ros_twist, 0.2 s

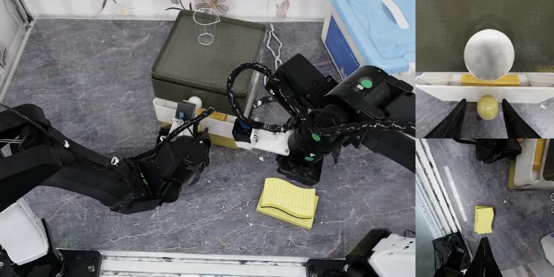R 158 -145 187, 13 19 -97, 96 -26 8, 0. L 286 34 97, 91 -19 -36, -22 -97 -5, 60. Camera -146 -26 773, 52 3 -85, 4 -100 -1

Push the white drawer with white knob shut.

right_twist: {linear: {x: -0.001, y: -0.005, z: -0.001}, angular: {x: -0.01, y: -0.01, z: 0.02}}
right_gripper: {position: 0.000}
left_twist: {linear: {x: 0.049, y: -0.009, z: -0.017}, angular: {x: 0.00, y: 0.00, z: 0.00}}
left_gripper: {position: 0.060}
